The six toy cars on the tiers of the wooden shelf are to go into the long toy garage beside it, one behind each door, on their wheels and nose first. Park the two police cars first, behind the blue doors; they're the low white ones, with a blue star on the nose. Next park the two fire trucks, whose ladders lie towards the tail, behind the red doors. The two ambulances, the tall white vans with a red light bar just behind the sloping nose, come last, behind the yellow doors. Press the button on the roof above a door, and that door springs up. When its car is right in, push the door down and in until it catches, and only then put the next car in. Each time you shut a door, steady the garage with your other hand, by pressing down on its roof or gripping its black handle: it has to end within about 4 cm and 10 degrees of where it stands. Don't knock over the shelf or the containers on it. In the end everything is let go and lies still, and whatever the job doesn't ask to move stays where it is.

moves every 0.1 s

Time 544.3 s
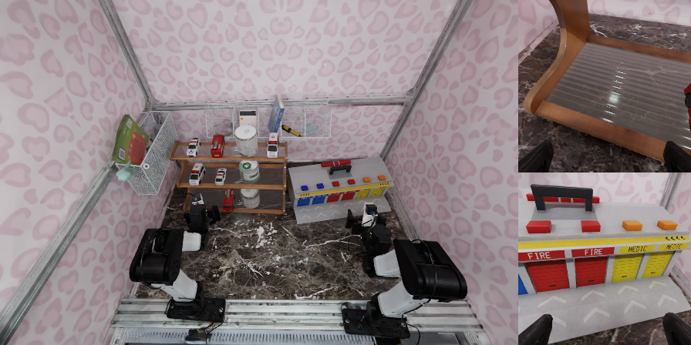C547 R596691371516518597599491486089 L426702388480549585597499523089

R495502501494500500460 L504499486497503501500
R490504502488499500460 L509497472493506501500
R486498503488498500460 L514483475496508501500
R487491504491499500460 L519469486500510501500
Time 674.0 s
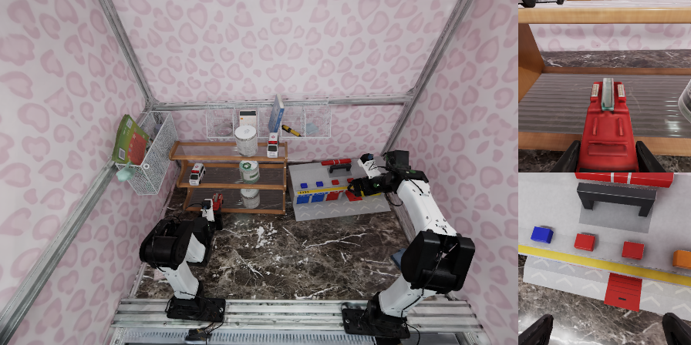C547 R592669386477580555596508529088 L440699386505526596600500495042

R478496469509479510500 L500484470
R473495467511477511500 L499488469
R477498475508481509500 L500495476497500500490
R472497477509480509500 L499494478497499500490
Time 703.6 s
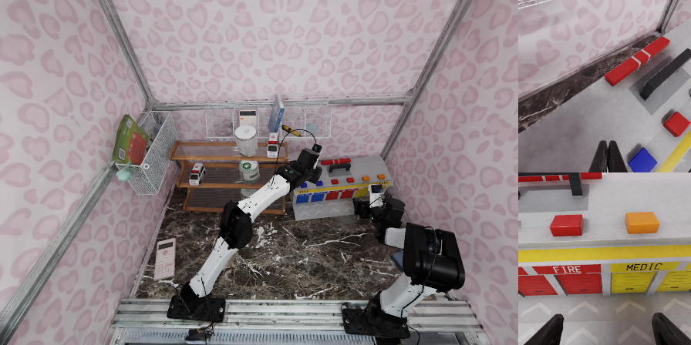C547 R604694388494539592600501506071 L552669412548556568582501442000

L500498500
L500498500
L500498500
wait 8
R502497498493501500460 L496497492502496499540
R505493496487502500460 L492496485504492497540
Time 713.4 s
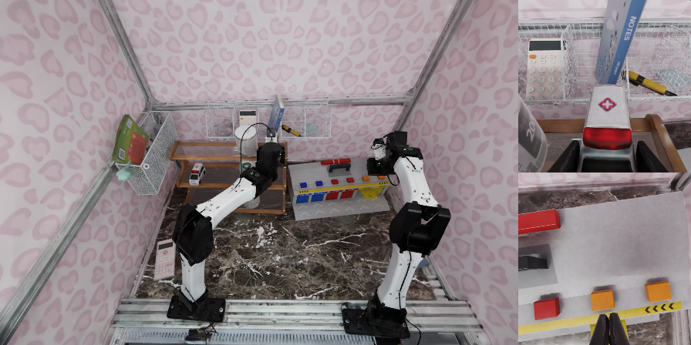C547 R613671407504586551600499494007 L507636418510520597599501489044

R493500478503489504540 L494475485500497500490
R491499475504487505540 L492469483500496499490
R492491471507484506540 L489473470500496499490
R491490468509482506540 L487477458501496498490
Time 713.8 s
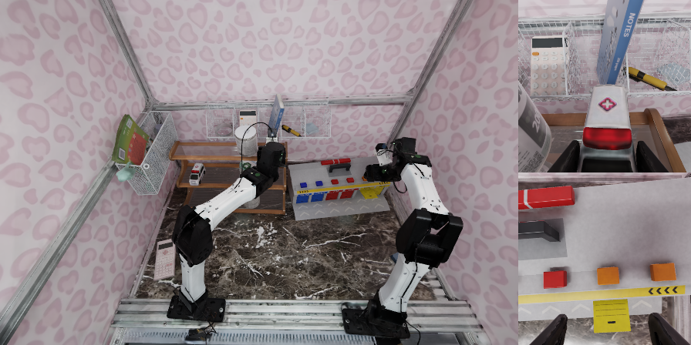C547 R612670399497584553600503502065 L507636415509523597600503491044

R489494465508481507524 L486480453502497498490
R486494466508481507507 L486480451502497497490
R482494470509480507500 L486481453503497497490
R479497469508479508500 L486482451503497498490
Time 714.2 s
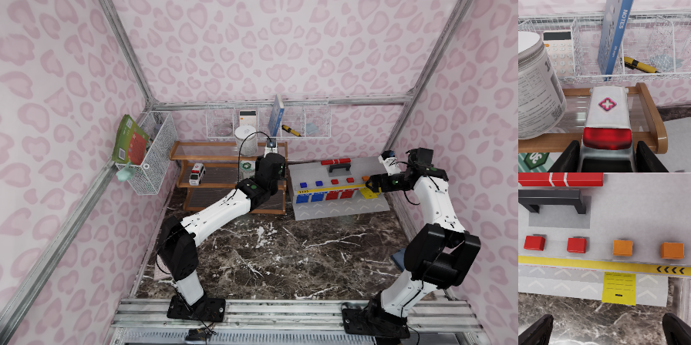C547 R610667386483579559598508519088 L505635399509524597599504490044

R482499478506483506500 L487482465503497498490
R478500479506483507500 L492482465503500497490
R471502476506481508500 L496486463503503496490
R469504473505481509500 L499491460502506497490
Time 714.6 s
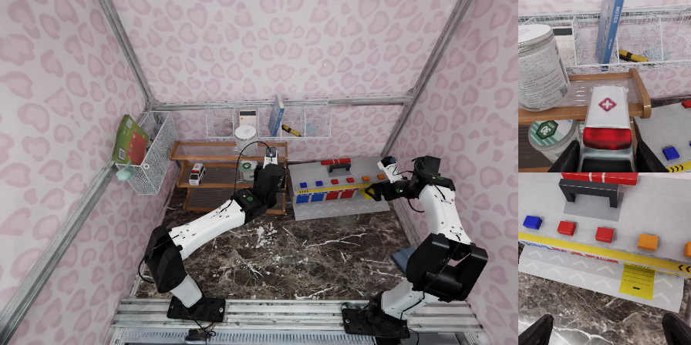C547 R604665379470574561594510534088 L505635388513524596599504486044

R464502473507480509500 L499489465503510496490
R458502474507479509500 L496488473504513495490
R457504476506481509500 L495489480504515495490
R455504478506481510500 L499491481504518496490
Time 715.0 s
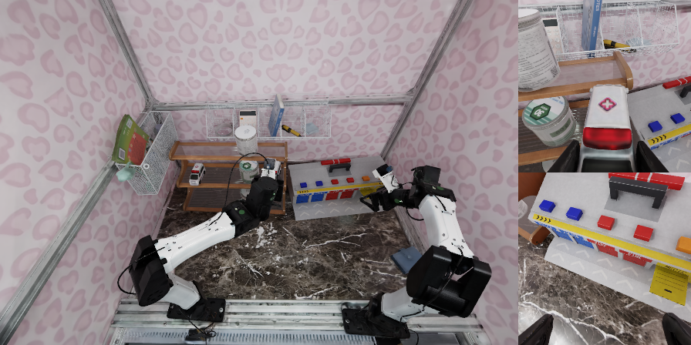C547 R597665372459568560587511547088 L505638379523526594597504475044

R452504479507480510500 L502491482504520496490
R453504480506480510500 L501492483504519496490
R452503480506480510500 L501493483504520496490
R452502480507480510500 L503493482505521496490
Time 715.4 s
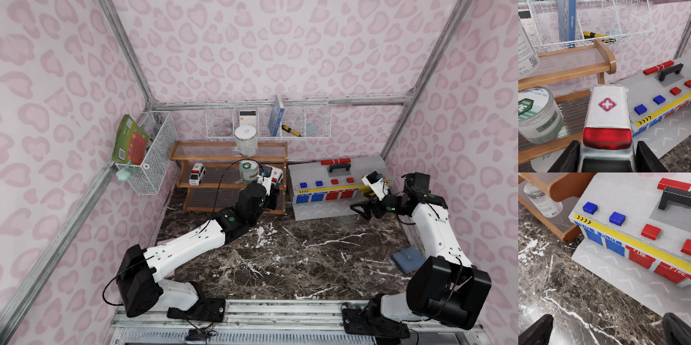C547 R582666366443561555576512564088 L504644374541528587590503457044

R454503479506481510500 L503493482505520496490
R454503478506481510500 L504492481505521496490
R454503478506480511500 L504492480505522496490
R456503478506481510500 L503491480506521496490
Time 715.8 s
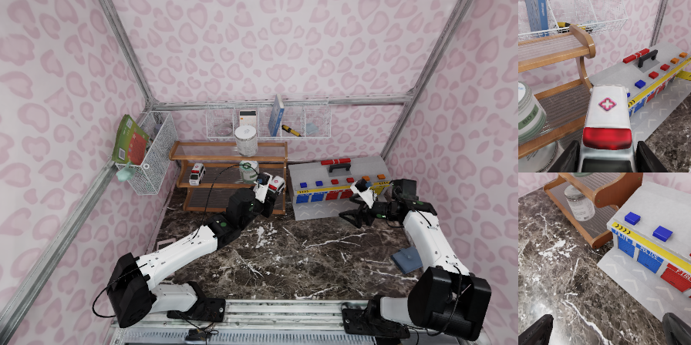C547 R571666361432554549564511576088 L504648370555529579582502443044

R455503478506481511500 L503492479506521496490
R455502477506481511500 L504493478506522496490
R457502478505482510500 L504492479506521496490
R457501479505482511500 L504493479506521496490
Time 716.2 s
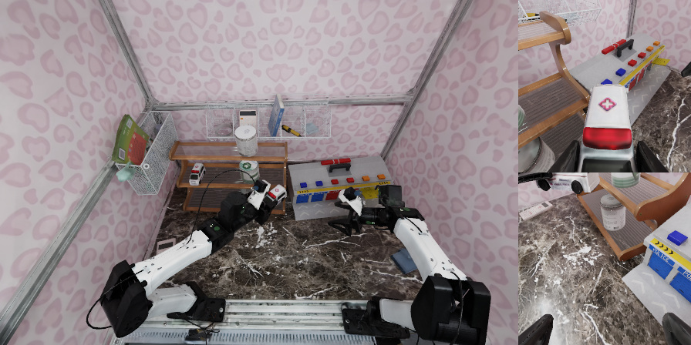C547 R556667354420546538547508588088 L504654364569530565568500427044

R456501480506482511500 L504493478506522496490
R456501481505483511500 L503493479506521496490
R457500479505483511500 L502494478507522496490
R458500478504483510500 L503495477507522496490
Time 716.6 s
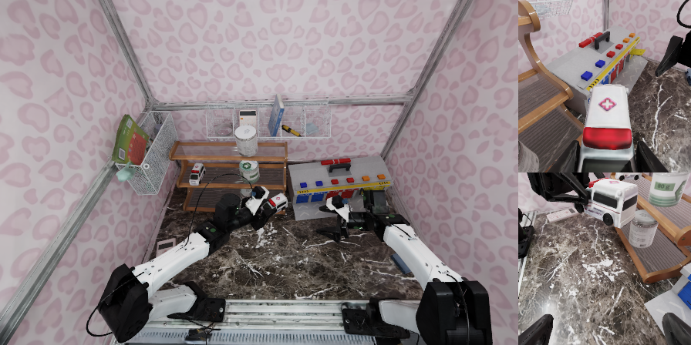C547 R544668349412538528532504595088 L504658360579531553556499417044

R461500478504484510500 L503495478507522496490
R462505477501483508500 L503498477506523497490
R463510476498483507500 L503502478505524497490
R469511479496486506500 L503503480505521498490
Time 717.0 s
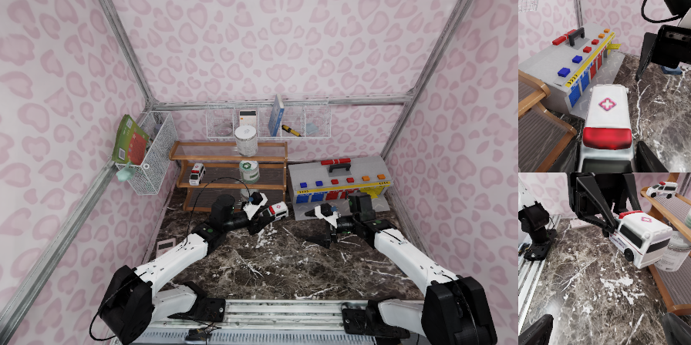C547 R530667342406531513513498599088 L503663354589531535538498407044

R483509489496492504500 L503510478503523499490
R495503498497497502500 L502514475501525499490
R500501501497499501500 L505507481503525498490
R500502500496499501500 L509500486504524497490
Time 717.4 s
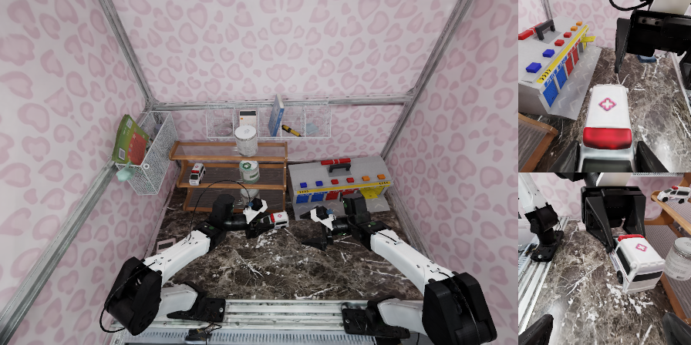C547 R528668341405529510510498600088 L504670350593532516518496402044

R500502500496499501500 L521495484506522496490
R500502500496499501500 L529488484507520495490
R500502500496499501500 L528485486508516495490
R500502500496499501500 L528485488507513495490
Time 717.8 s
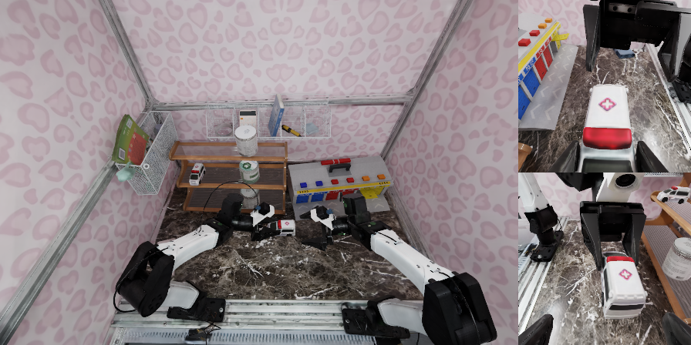C547 R528668341405529510510497599088 L510673345595532501502495400044

R499503500496498501500 L525485493506509495490
R499503499496498501500 L523485495505507496490
R499503498497499501500 L520485497504505496490
R500501498 L517485500504503497490
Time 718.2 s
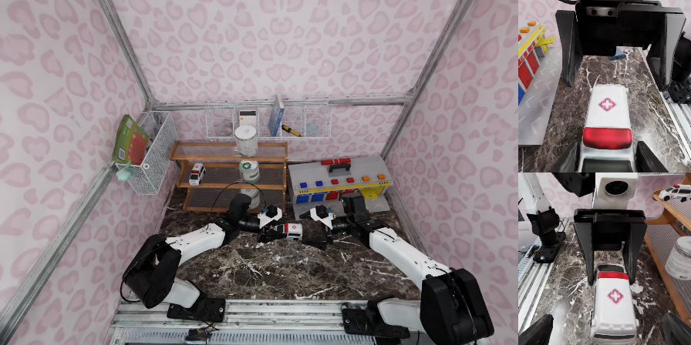C547 R527668341405529508509501600088 L516674343595531494495496400044

L514485502504502497490
L509488502503502497490
L504490501503501497490
L502492500503502497490
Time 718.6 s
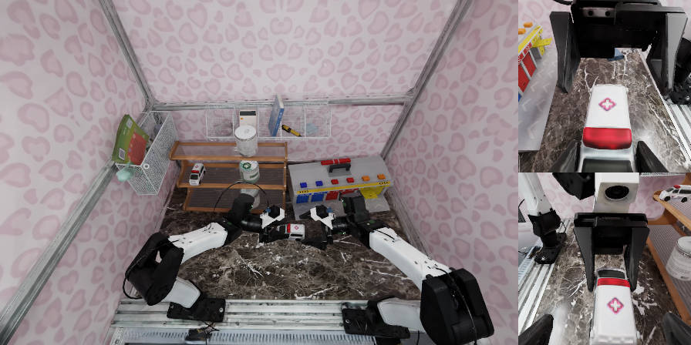C547 R527668341404528508508501600088 L517674342595531493494496400044

L500494499502502498490
L500495499502502498490
L500495498501502498490
L501495498501502498490
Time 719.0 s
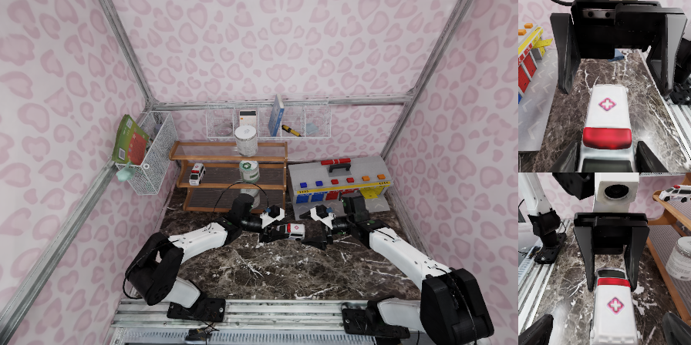C547 R527668341404528508509501600088 L517674342595531493494496400044

L501495498502502498490
L501495498502502498490
L501495498502502498490
L501495498501502498490
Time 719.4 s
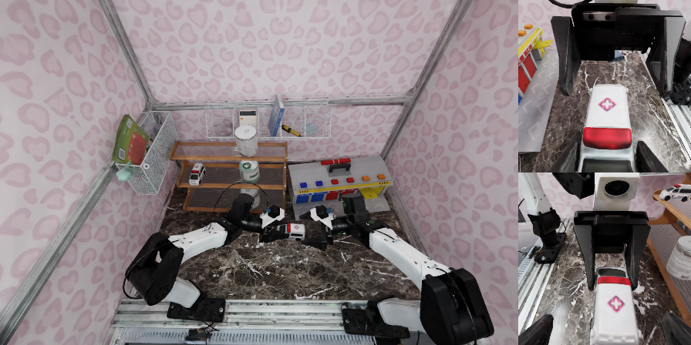C547 R527669341404528508509501600088 L518673342595530493494497400044

L501496498
L500497499
L500498499
hold
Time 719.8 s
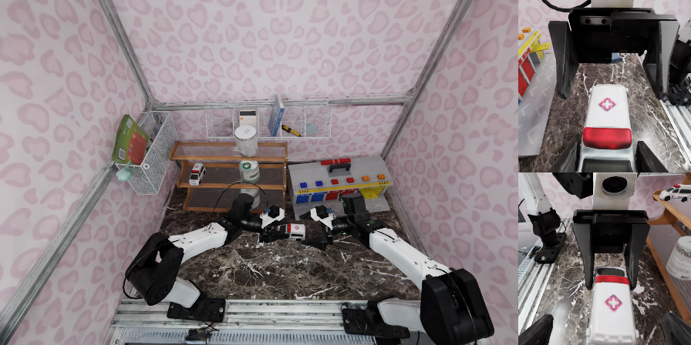C547 R527668341404528508509501600088 L518673342595529492492497400044

hold
hold
hold
R496507502496501501487
R491514504493503503487
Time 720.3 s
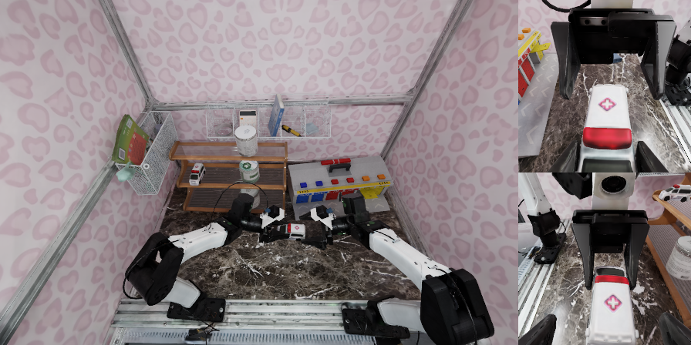C547 R527669341404528508509502600079 L518673342595529492492497400044

R492513504493502503482
R493508505495502502489
R495501506499501501494
R496501504
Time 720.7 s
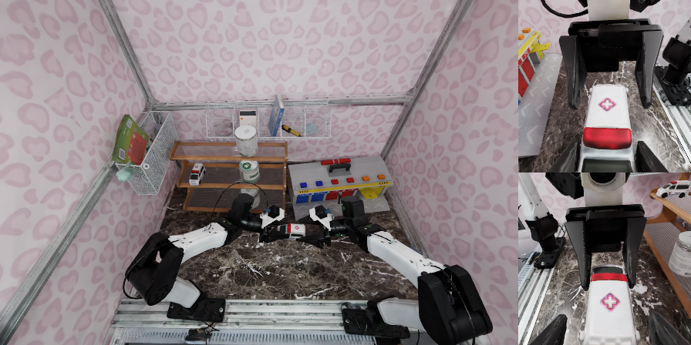C547 R526671341404526509511506599065 L518673342595529492492497400044

R497503502
R497504502
R498505501498500499488
R499504501498500499488
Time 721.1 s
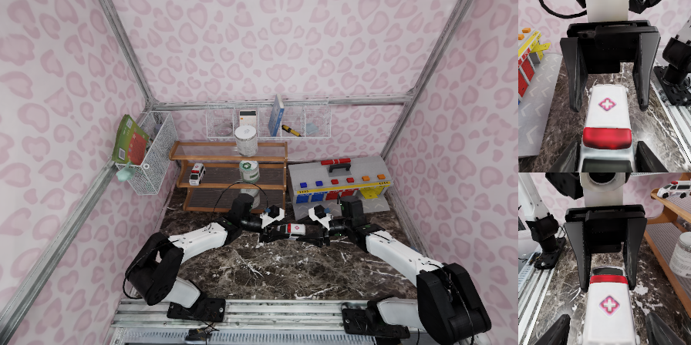C547 R526671341404525509511507599057 L518673342595529492492497400044

R500502501499501499494
hold
hold
hold
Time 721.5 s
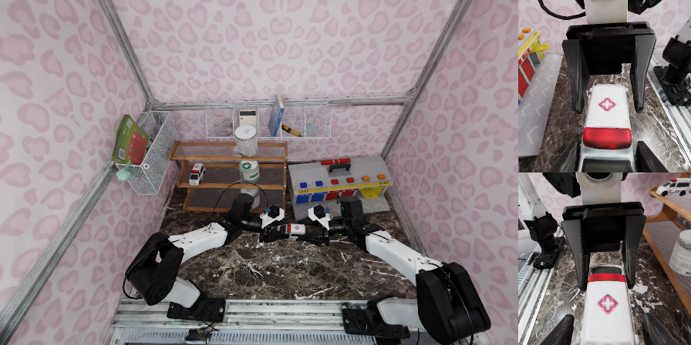C547 R526672342404526509511508599054 L518673342595529492492497400044

R500500500500500500460
R500500500500500500460
R500500500500500500460
R500500500500500500460
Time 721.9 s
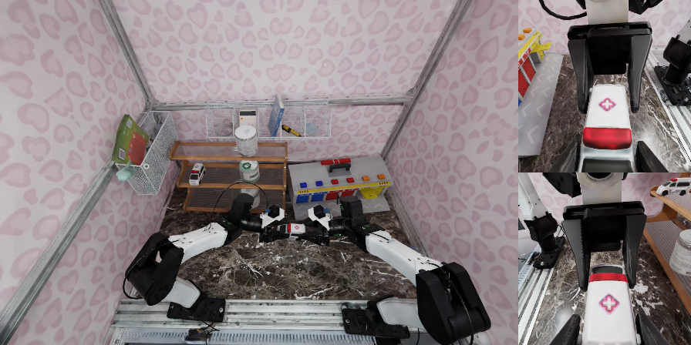C547 R526672342404526509511508599044 L518673342595529492492497400044

R500500500500500500460
L500499500500500500527
L500499500500500500527
L500499500500500500524
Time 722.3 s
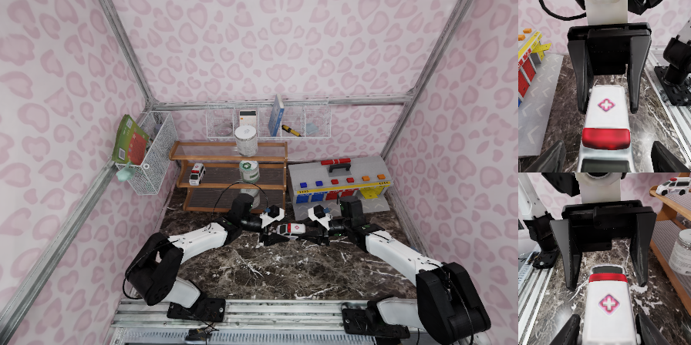C547 R526672342404526509512508599044 L518672342595529492492498400069

hold
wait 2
R506492499502499501490 L486500495499503501500
R512485499504498502490 L471500490497505502500
R512483499505498502490 L471500490497505502500
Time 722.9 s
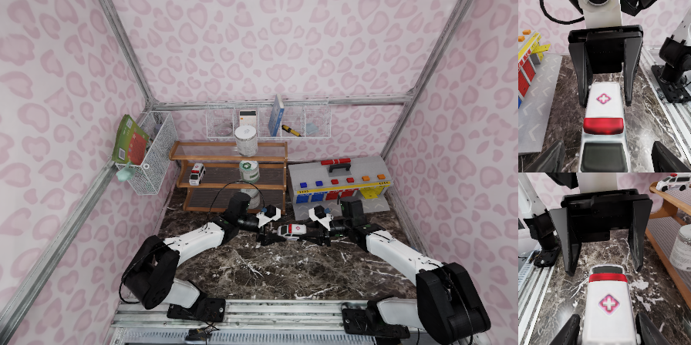C547 R527673342404527510512509599043 L513671342595529491491499400070

R515486501505501502490 L470495499498501502500
R517493501504504502490 L473494508498497502500
R519498501503506501490 L473491516499494501500
R526506505502512501490 L480492517499489502460
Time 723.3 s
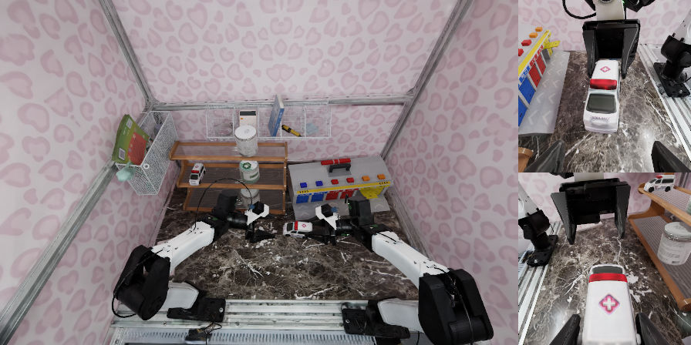C547 R533673343405528516519508598043 L505669345595530495496498400061

R532509510503517500490 L487497515498484504460
R526505510504515500490 L493501511497486504460
R528503516506517500490 L493507516495482506469
R531503519506520499490 L495509520495479506478
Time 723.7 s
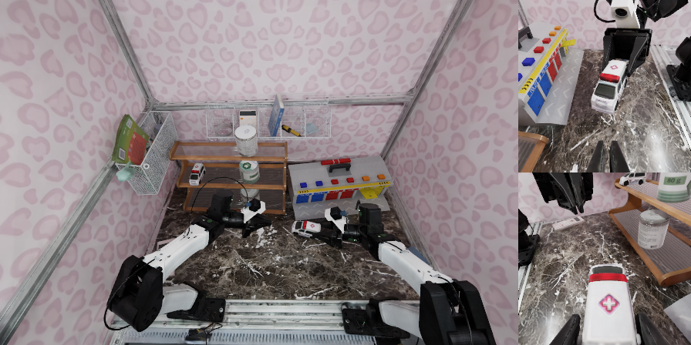C547 R542677345409528531535509593043 L502667347595532507508498400001

R527503516506517499490 L496509518495482506500
R531503518506519499490 L496505520497480505500
R533503520507520499490 L495503522497479505500
R529502517506518499490 L496503519498482504500
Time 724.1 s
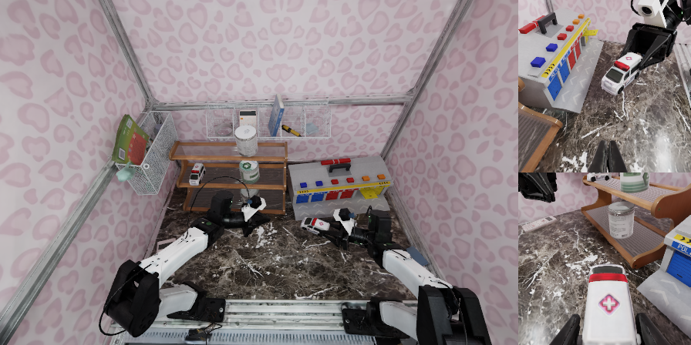C547 R551682349417529548552508585043 L501667352591537521524496403000

R531502518506519498490 L495500521498480504500
R534502520507521498490 L495497524498478504500
R530501517506518498490 L496497521499481504500
R534502519506520498490 L494495523499479504500
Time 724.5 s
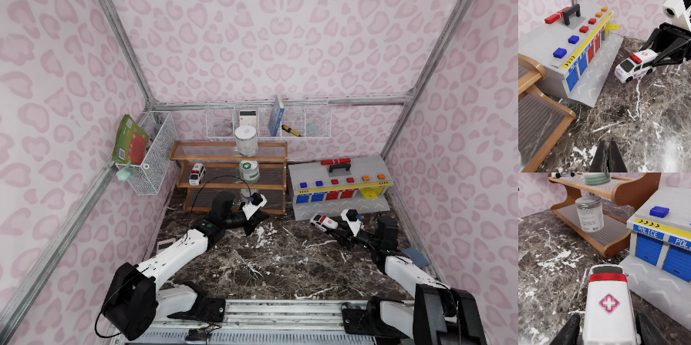C547 R560685353428530563567507574043 L500668356585541534539496408000

R536502521507521498490 L493493525499477505500
R532503518506519498490 L494492521499481504500
R535505518505520498490 L494495523498480504500
R538503520506522497490 L493500524497478505500
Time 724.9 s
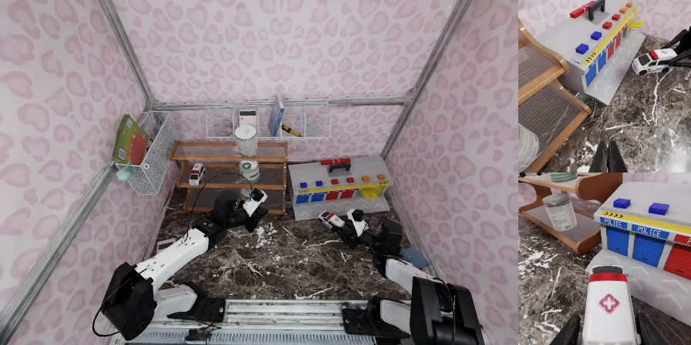C547 R567689356439531573578506562043 L499667360578545545551497414000

R534501518506519498490 L495502521497481505500
R536502518506521498490 L497501519498482505500
R540501520508523497490 L499501519498483504500
R535499517507520497490 L499501515498486503500
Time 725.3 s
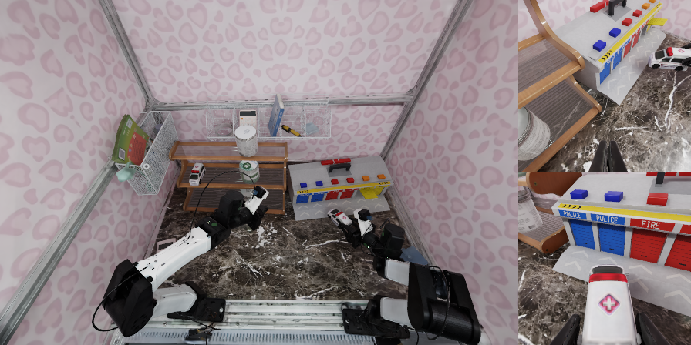C547 R577693360455531583589505546043 L499667363569548554562499422000

R539499518508522497490 L498500513499490502500
R542496519509523496490 L496500510500493501500
R537496516508520496490 L498500508500495501500
R538496519507520496490 L499499507500496501500
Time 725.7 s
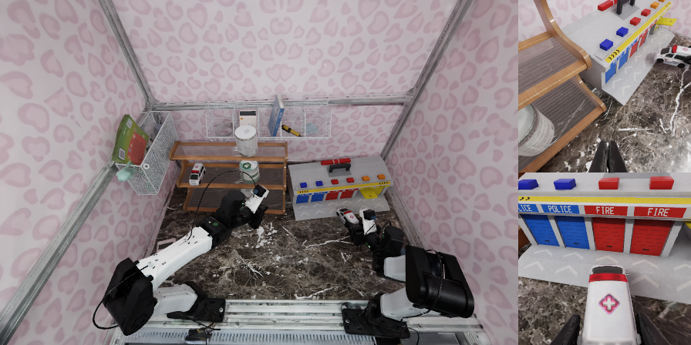C547 R587699364474533591596504526043 L499667364566549557566499425000

R539495524508520496490 L499499507500496501500
R543497527507515496490 L499499507500497500500
R546493529508511495490 L500499506
R548486528509507495490 L500500504
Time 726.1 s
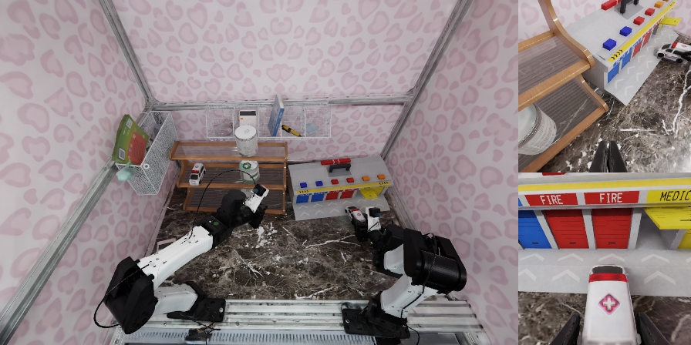C547 R599703370488534593599503512043 L498668365564550558567499426000

R541487524507503495490 L500499503
R530490517505500496490 L500497502
R522493513504498497490 L500497501
R518496510503498498490 L500498501
